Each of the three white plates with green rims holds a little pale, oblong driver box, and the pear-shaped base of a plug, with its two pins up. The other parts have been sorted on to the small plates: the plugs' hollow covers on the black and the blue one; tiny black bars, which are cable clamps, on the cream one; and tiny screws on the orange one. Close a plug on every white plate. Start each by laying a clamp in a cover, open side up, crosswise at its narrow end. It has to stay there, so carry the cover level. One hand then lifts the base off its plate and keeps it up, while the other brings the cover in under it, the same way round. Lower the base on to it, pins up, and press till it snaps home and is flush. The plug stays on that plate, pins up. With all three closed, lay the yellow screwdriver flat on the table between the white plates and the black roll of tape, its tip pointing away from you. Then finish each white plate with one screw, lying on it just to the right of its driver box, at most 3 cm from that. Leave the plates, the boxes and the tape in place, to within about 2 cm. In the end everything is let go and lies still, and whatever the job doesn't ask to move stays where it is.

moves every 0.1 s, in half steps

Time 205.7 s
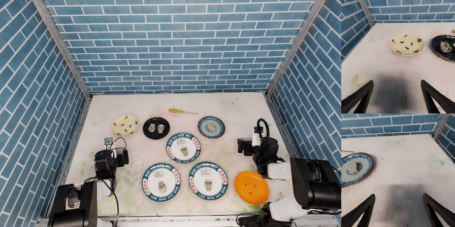C552 R597719369497552585600503502093 L429716354488549586599503512093

L506524498478502496460
L512548499454504494460
L523534538436510493460
L532514573426514492463
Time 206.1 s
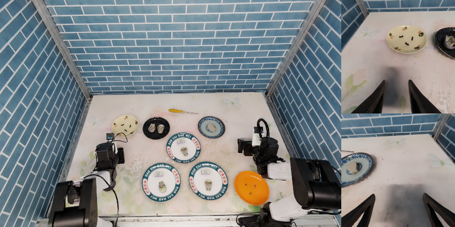C552 R597719369497552585600503502093 L430718360491563577600503509036

L539506591412518493473
L541514584400520494491
L543534566390522497500
L542546548384522499500
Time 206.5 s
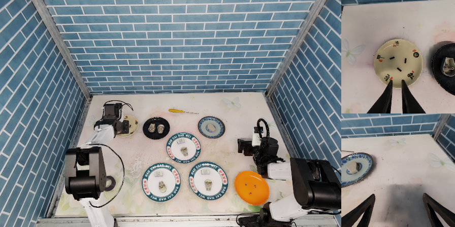C552 R597719369497552585600503502093 L434712385497583556600503502018

L538556521400520500500
L532558507414518501500
L521550490444512502500
L512542479468508499500
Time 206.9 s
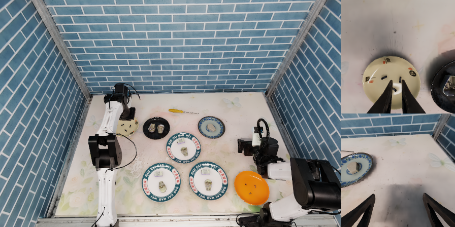C552 R597719369497552585600503502093 L439717402499595530600503493018

L505526458476506500500
L504510478488504499500
L503506486492504499500
L503508490494504500500
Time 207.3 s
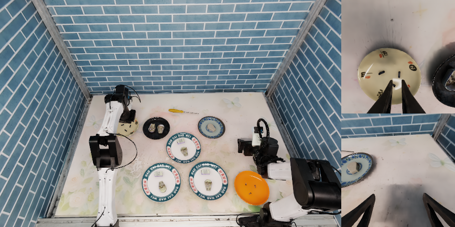C552 R597719369497552585600503502093 L439719398499598522600502492018

L505508490494504500500
L505508492494504500500
L503508492
L502508494
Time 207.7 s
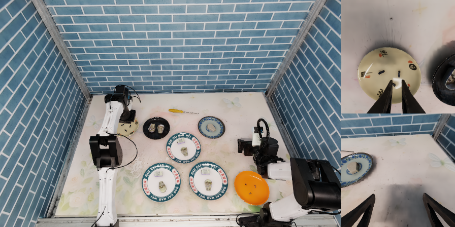C552 R597719369497552585600503502093 L439719397499598521600503491018

L502508494
L502508496
L502506498
hold
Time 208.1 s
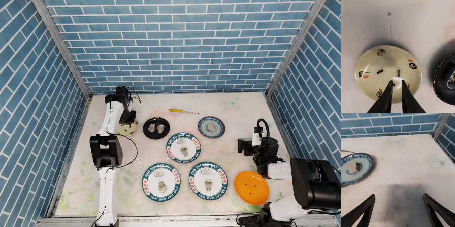C552 R597719369497552585600503502093 L440721396500598519599502490018

hold
L502496502
L502496502
L502496502
L502496502
L502496502
L500496502
L500496502
L500496502
L500496502
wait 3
L500500506504500500500
L499504510
L501514508504502500500
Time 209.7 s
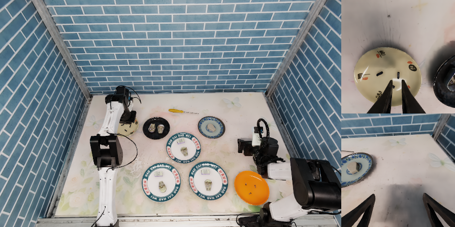C552 R597719369497552585600503502093 L440721398500598520599502490018

L502520506504504502500
L502528500502506502500
L502518500502506502500
L500502504504506502500
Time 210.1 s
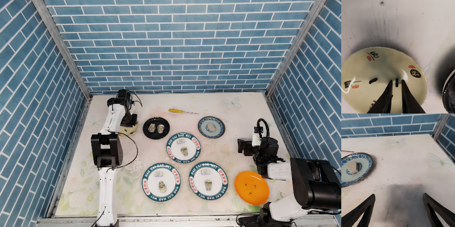C552 R597719369497552585600503502093 L440728397500598518599502489018

L500498504
L498500498
L498502494
L498502494
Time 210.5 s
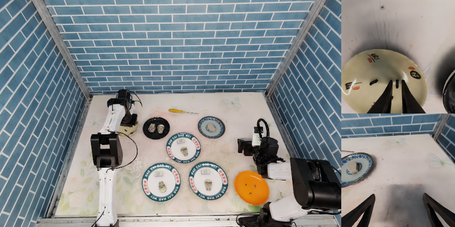C552 R597719369497552585600503502093 L440728397500598520599503488018

L498502494
L498502494
L498502494
L498502494
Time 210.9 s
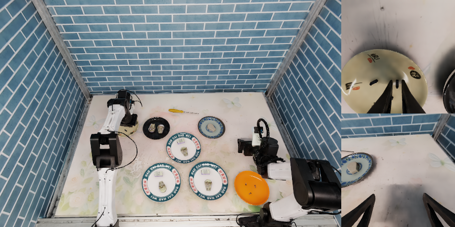C552 R597719369497552585600503502093 L440728398500598521599503487018

L498502494
L498502494
L498502494
L498502494
L498502494
L500502494
L500502494
L500502494
L500500496
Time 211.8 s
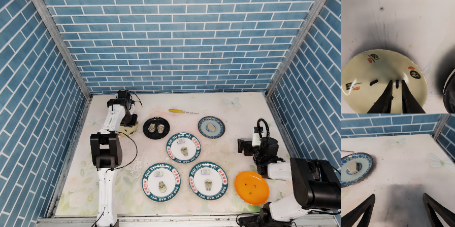C552 R597719369497552585600503502093 L440728398500598522599503487018

hold
hold
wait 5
L500500496498498500483
L500500498498500500483
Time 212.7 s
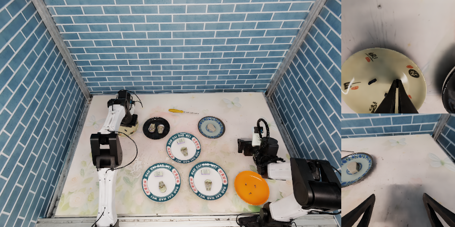C552 R597719369497552585600503502093 L441728397500598520599502486005

L496500502500498500495
L496500504
L496500504
L496500506
L496496498498498500498
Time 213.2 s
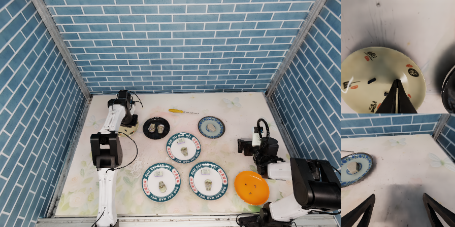C552 R597719369497552585600503502093 L441728396500598520599503486004

L497492492494498500498
L500476496
L500460502500500500498
L516450503502514500498
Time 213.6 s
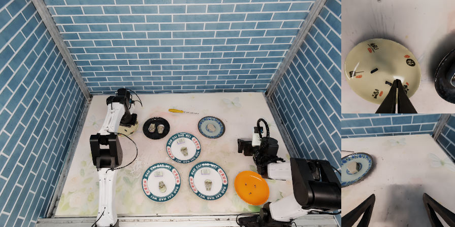C552 R597719369497552585600503502093 L441722393500599516599502486004

L530446500502528502498
L560458501504558506498
L590472503503584510498
L615494497505606514498
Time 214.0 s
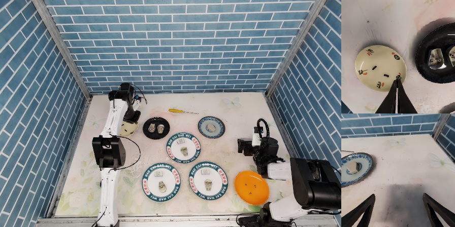C552 R597719369497552585600503502093 L449713393501599517592505461004

L623504494507618517497
L622514484503624518497
L617488495509626517497
L614474509519622514497
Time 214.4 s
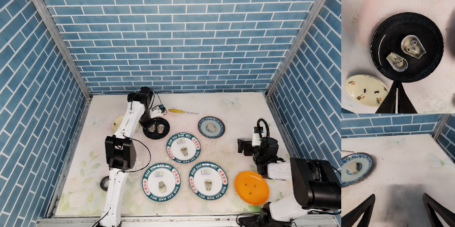C552 R597719369497552585600503502093 L470715389503599512552509415004

L612488509521620514497
L588524499511600513497
L568528503509580509497
L539516517512552503497
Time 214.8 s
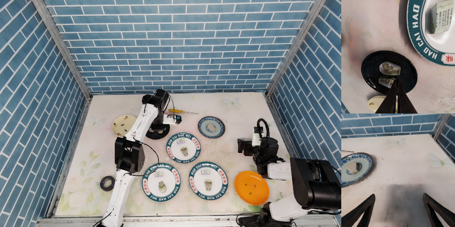C552 R597719369497552585600503502093 L485717385503599512505512401004

L519522518510530501497
L505520518506514500497
L505510518508508499497
L506492527512504497497
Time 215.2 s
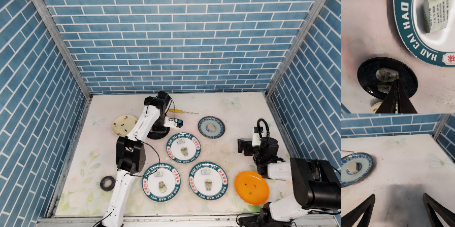C552 R597719369497552585600503502093 L485721384503599510497510401004

L506494525510502497497
L506494523510502497497
L506494523510502497498
L505498518508502497497
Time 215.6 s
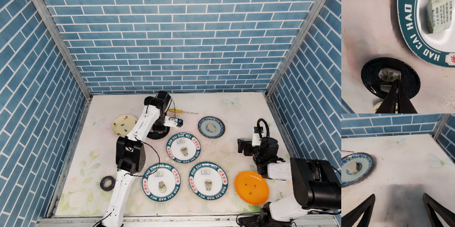C552 R597719369497552585600503502093 L486720386503599512496512401004

L503498514506502496497
L501500508
hold
hold
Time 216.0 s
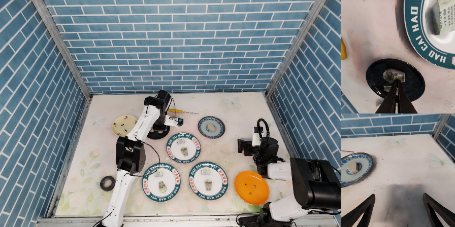C552 R597719369497552585600503502093 L486720388504599516495516401004

L498500496
L498498496
L498496498
L500494498
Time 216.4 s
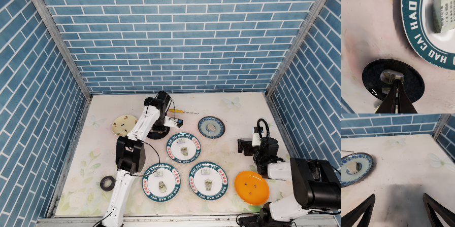C552 R597719369497552585600503502093 L486722387504599514495514401004

L502488500
L504488500
L504488500
L502488500
L502488500
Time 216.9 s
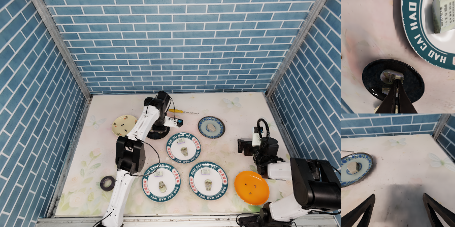C552 R597719369497552585600503502093 L486721387504599514495514401004

L502490500
L502494500
hold
hold
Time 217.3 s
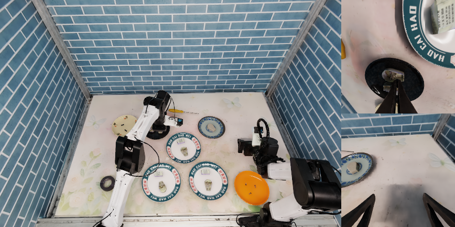C552 R597719369497552585600503502093 L486720387505599515495515401004

hold
L500504502
L498504504502498500497
L496508504
L494510504
L496510504502498500497
L496506506
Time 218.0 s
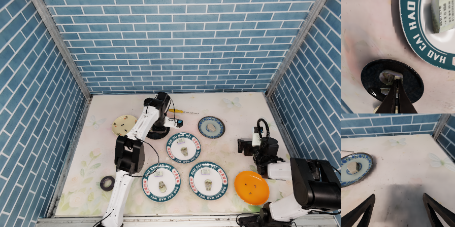C552 R597719369497552585600503502093 L486722387504599514495514401004

L496504504502496500497
L496502504
L496500504
L494498504
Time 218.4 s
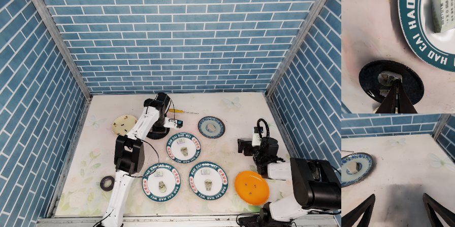C552 R597719369497552585600503502093 L486723386504599514495514401004

L496498504
L496496506
L496496504
L496498504
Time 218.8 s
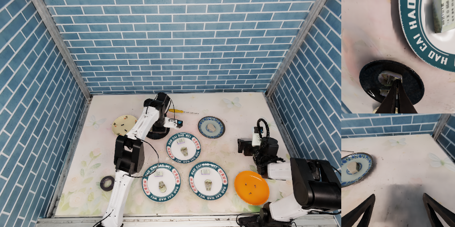C552 R597719369497552585600503502093 L486723386505599515496515401004

L496498504
L496498502
hold
hold
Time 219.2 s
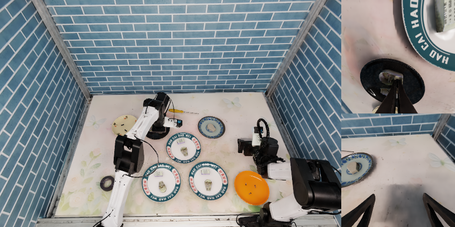C552 R597719369497552585600503502093 L485722387505599515497515401004

hold
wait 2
R476522470480486504460 L498502500498502502514
R453544440459470509460 L500502500498502502507
R423528408446448504460
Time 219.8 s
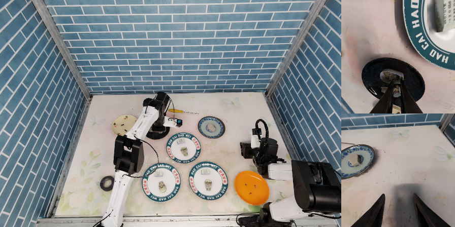C552 R595722364491561579600504508049 L485721387505599516497516401012

R401502390442428499478 L500506500
R392480373435414487488 L497508490494502502500
R383482356428404476500 L495506482490502503500
R387496334421400462500 L497486486490498499500
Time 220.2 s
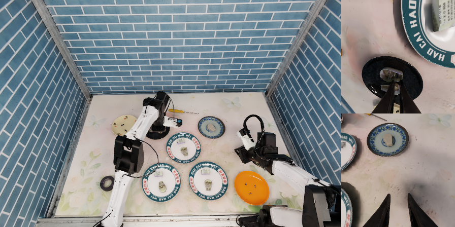C552 R579716352471579554589502546032 L485720386504599515497515401010

R398504319420398449500 L503468492494496498500
R410498324429398438500 L509466511499478484540
R422486341441398429500 L515484517500460474540
R423486365459404431500 L516508531499432460521
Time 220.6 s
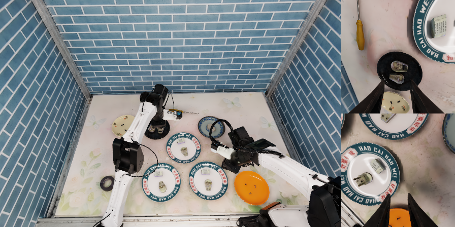C552 R557713331477596513550500587032 L486710389509597521509520402050

R421486383473410434500 L518518548502412448500
R435502413484430449500 L516508553511396443500
R447514440491448461500 L513480559525386440500
R481522464494474475500 L511450561541378439500
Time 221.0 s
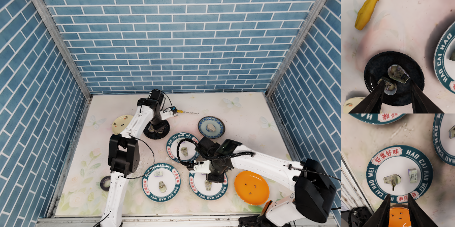C552 R542713319494600501513500599032 L484719390514597522551512415050

R502520478495488486500 L510434571555374442500
R511508489497496492500 L507444565556376448500
R511504489496498494500 L506460555554378454500
R511504487494498494500 L513488533541398463500
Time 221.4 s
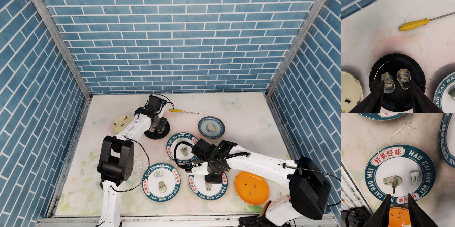C552 R542715318499600502510499600032 L482716394509586550594509468050

R511504487494498494500 L518504520533420469500
R511504487494498494500 L515508513522448478500
R511504487494498494500 L507506507513468483500
R511504487494498494500 L507492511511482489500
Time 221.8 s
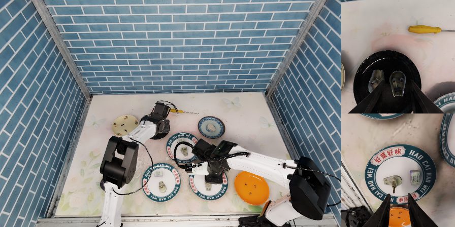C552 R542715318499600501510499600032 L484721393503583556600501492050

R509504489494498494500 L507488511511490493500
R507504491 L505488510510494497500
R504502494 L503488508508496499500
L504490506508498499500
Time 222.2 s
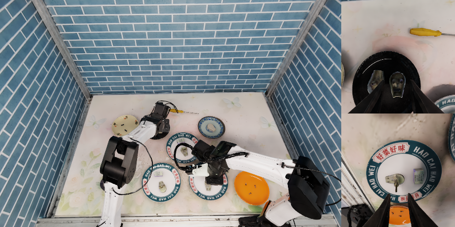C552 R543715317502600499509501600032 L484720393503582557600500495050

L504490506508498499500
L504490506506498498500
L504486506506498498500
L504486506
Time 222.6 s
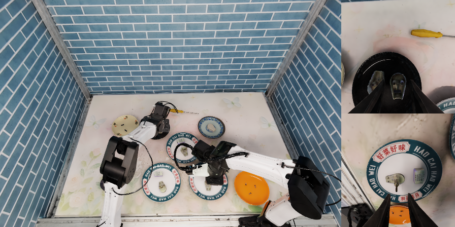C552 R543715317502600499509501600032 L484721394502581558600500497050

L504488502
L504494500
hold
L502506496
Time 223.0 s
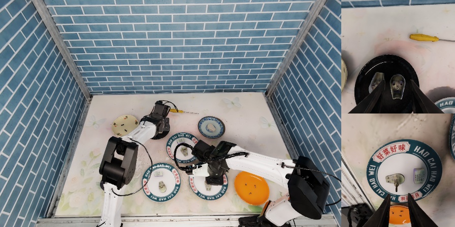C552 R543715317502600499509501600032 L484718395503580560600499497050

L500506496
L500506498
L498506498
L498506498
L498506498
L498506498
L500506498
L500506498
L500506498
L500506498
L500504498
L500506498
R494504504502500504500 L500506500
R488510505504500504500 L502506500
R486524503504500506500 L502510500
R486538499 L504516502
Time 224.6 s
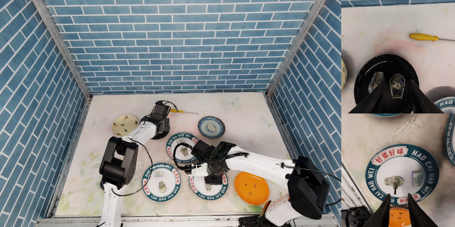C552 R542716317500600501508499600032 L484718394503580560600499497050

R491546493 L504520500
R493548493 L504526500
R496542494498502500500 L504528498
R498536494 L504528500
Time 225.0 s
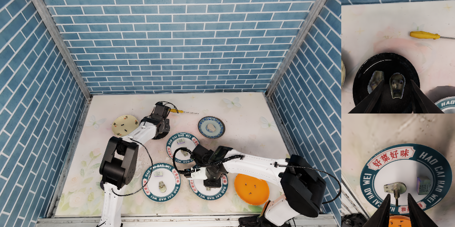C552 R541722316500600500507500600032 L484720393503580559600499497050

R500526494498504498500 L506522502
R503520492 L506518504
R502516494 L504516504
R504514494 L504518504
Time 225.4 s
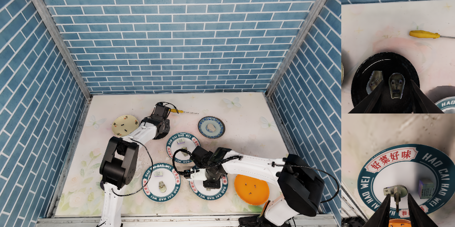C552 R541724316500600500507500600032 L485720393503580560600499496050

R504512494 L502518504
R504512494 L502518502
R506512494 L502516500
R506512494 L500510500
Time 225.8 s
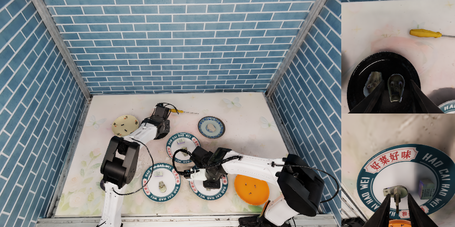C552 R541725316500600500508500600032 L485722394503580560600499496050

R504510494
R502504498
hold
hold
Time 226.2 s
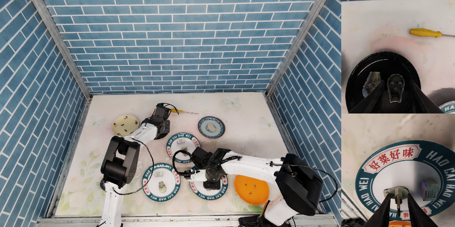C552 R542725315501600500509500600032 L485723394503580560600499496050

hold
L500500502
L500502504
L500508504
L502512504
L502514504
L500514502
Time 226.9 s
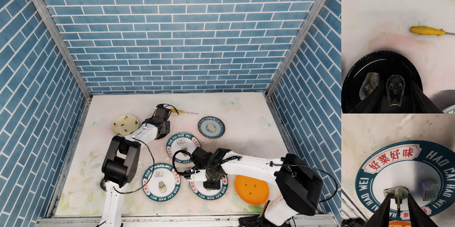C552 R542725315501600500509500600032 L485725394503580559600499496050

L500512500
L498512498
L498508500
L500506500
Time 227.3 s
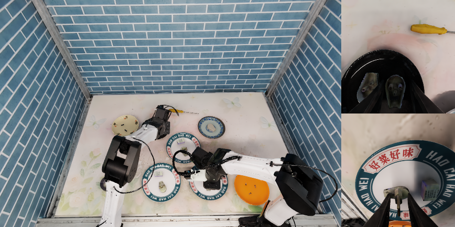C552 R542725315501600500509500600032 L485726394503580560600499496050

hold
hold
L498504498
hold
L498504498
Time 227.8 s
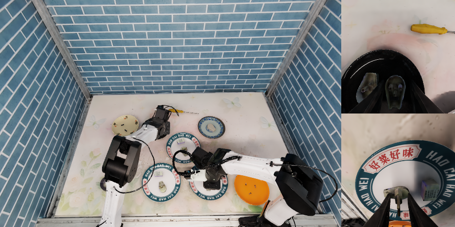C552 R542725315501600500509500600032 L485726394503580560600499496050

hold
hold
hold
R500500500498500500468 L500500500500500502482
R500500500498500500467 L500500500500500502482
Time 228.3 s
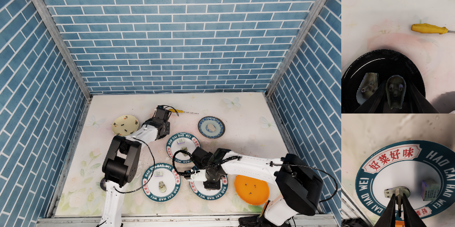C552 R542725315501600499509500600013 L485726394503580560600499497039

R500500500498500500487 L500500500500500500490
R498500498500500500489
R498500500500500500488
R498500500500500500488
R504494496498500498490 L500498496498500500506
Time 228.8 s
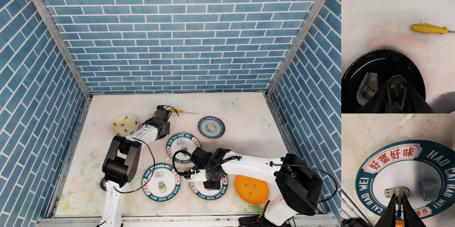C552 R542726315501600499509501600012 L485726394502580560600499497036

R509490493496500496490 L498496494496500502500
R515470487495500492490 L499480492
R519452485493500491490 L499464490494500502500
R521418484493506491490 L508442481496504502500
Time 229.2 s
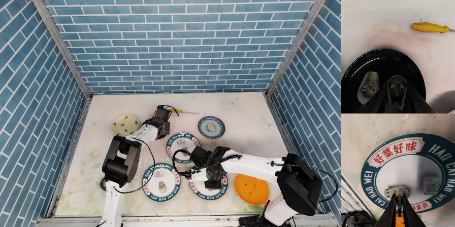C552 R543723314505600497509503600012 L485726393502581559600500497036

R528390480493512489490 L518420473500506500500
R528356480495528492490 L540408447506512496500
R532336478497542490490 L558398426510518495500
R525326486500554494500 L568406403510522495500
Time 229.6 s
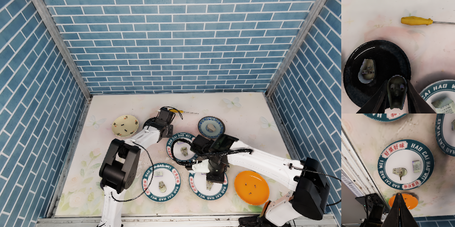C552 R543700315505600496520503598000 L491720384505582556600501490036

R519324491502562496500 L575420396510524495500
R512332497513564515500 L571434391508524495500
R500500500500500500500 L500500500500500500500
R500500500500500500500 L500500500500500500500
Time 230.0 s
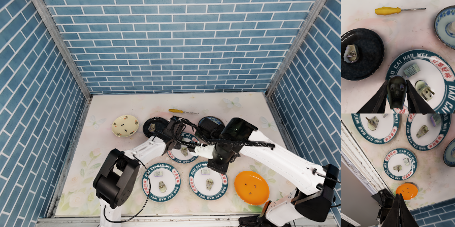C552 R542682316500600500538500593000 L501717370511583555598501478036

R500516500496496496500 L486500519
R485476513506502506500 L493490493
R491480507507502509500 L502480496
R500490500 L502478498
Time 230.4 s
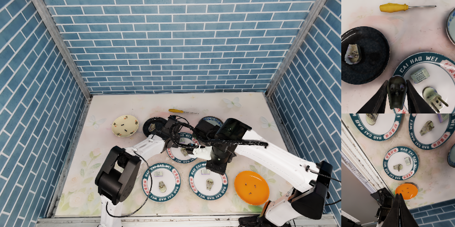C552 R540682317500600500536500593000 L498720371509584554598502481036

R500492500 L502478500
R500492500 L502478500
R498500504504502504532 L502474500
R493506507506500506532 L500470500
R491524509505500508521 L504458506510500497500
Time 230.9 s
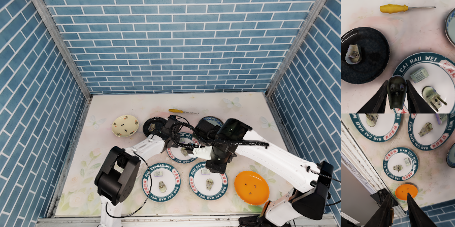C552 R540682317499600501537500593031 L498719371509583554598502481036

R493540509506498506500 L505448512516500495500
R495554508506498506500 L507440519527500494500
R493560509506496506500 L508436523535498491500
R493562509506496506500 L508440523543498491500
